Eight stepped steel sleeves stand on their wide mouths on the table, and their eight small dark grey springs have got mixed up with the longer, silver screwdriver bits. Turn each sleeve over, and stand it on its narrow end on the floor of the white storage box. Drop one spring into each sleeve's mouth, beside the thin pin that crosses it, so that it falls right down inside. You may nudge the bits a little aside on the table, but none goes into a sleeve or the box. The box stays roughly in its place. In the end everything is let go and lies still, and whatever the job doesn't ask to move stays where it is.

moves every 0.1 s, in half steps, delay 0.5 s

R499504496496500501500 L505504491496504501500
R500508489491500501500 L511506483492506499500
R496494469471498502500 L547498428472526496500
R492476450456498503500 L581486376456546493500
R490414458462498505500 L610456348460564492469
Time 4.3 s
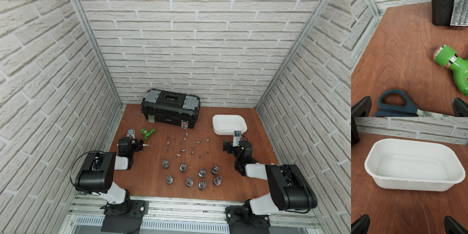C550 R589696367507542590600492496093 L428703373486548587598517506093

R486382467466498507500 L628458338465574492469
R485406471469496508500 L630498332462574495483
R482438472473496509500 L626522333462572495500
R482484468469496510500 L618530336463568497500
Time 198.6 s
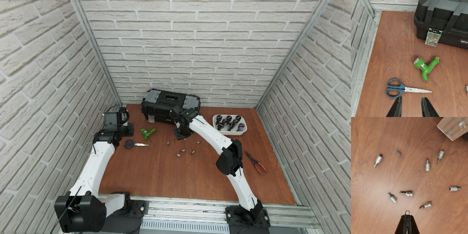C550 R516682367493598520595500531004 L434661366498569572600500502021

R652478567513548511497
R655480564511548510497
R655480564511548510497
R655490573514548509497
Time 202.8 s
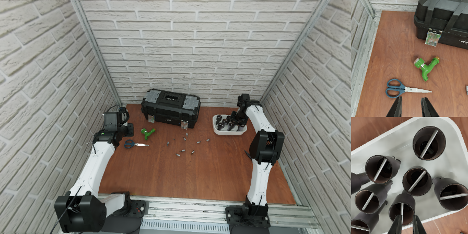C550 R598692396502597526588510454016 L434661366498569572600500502021

R335492479506428494508
R320480476511422493508
R322470474515420495505
R328470476515422495500
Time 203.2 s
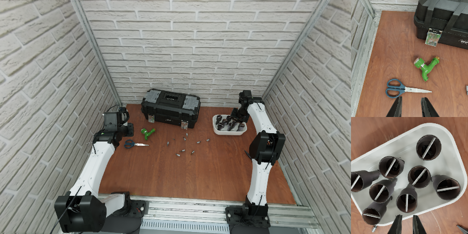C550 R595685396502596528590511457016 L434661366498569572600500502021

R333478474512422496500
R332484469508420495500
R332486471508420495500
R332500471505420493500
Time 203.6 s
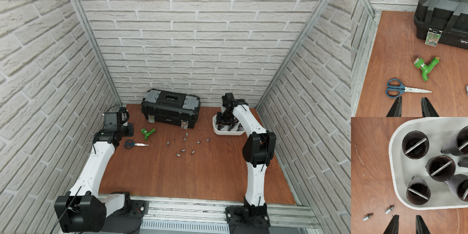C550 R566687391494596526600508494023 L434661366498569572600500502021

R328544470502418490500
R326574469500418487500
R340604477503428491500
R356618486508438496500
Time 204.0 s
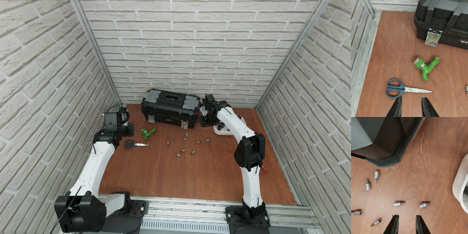C550 R533681386482594529592505539023 L434661366498569572600500502021

R406620502508460501500
R436612526512478507500
R475594523507490505500
R495582513500496500500
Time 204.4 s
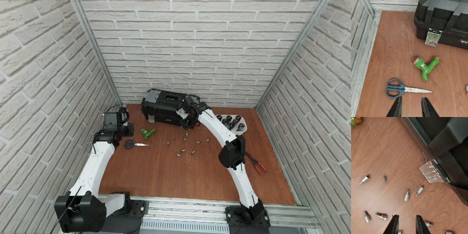C550 R506687383475593525573501569023 L434661366498569572600500502021

R502556505499496497500
R503538503497496497500
R506532502
R506528502
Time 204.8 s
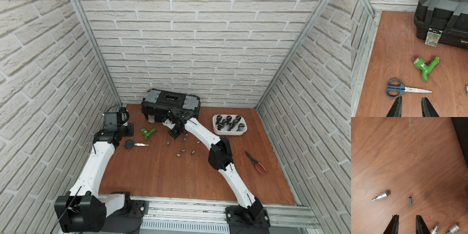C550 R494705380473594522561499579023 L434661366498569572600500502021

R506528502
R506528502
R506528502
R506528502
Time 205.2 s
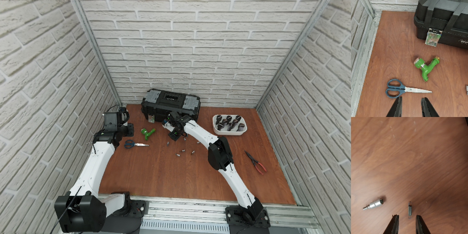C550 R494709380473594521560499580023 L434661366498569572600500502021

R506526502
R503518503
R501506504
R499496504
R497490503
R497490503
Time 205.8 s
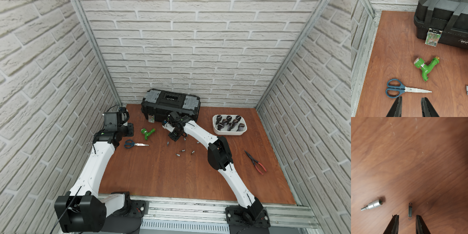C550 R494711379474595520559499580023 L434661366498569572600500502021

R497490503
R497490503
R497492503
R497492501
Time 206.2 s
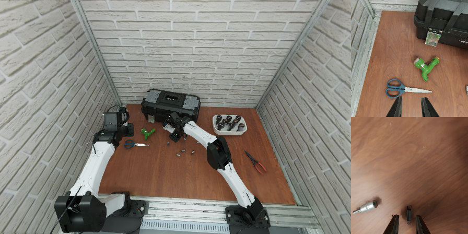C550 R495713379475595519559500581023 L434661366498569572600500502021

R500496500
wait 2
R499500502
R499502504501502503500
R498512506
